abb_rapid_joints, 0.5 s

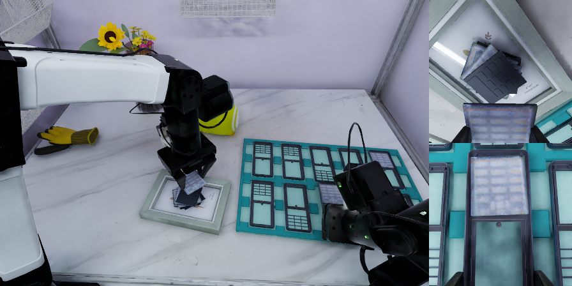R joints 27 30 12 -42 16 28, 167 -271 38, 56 -3 -83, -9 -100 -3, 54. L joints -48 106 84 -67 0 -85, 230 47 98, 0 -1 -100, 61 -79 1, 47. Camera -148 -32 558, 73 5 -68, 5 -100 -2
T_ROB_R: MoveAbsJ [26.9,29.7,12.5,-41.5,16.3,27.9], vmax, fine, tool0;
T_ROB_R: g_MoveTo 53.6;
T_ROB_L: MoveAbsJ [-47.6,106.0,84.0,-67.4,0.0,-85.3], vmax, fine, tool0;
T_ROB_L: g_MoveTo 46.6;

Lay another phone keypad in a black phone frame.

T_ROB_R: g_MoveTo 40.1;
T_ROB_L: MoveAbsJ [-48.9,105.9,87.0,-71.4,-0.2,-98.5], vmax, fine, tool0;
T_ROB_L: g_MoveTo 43.5;
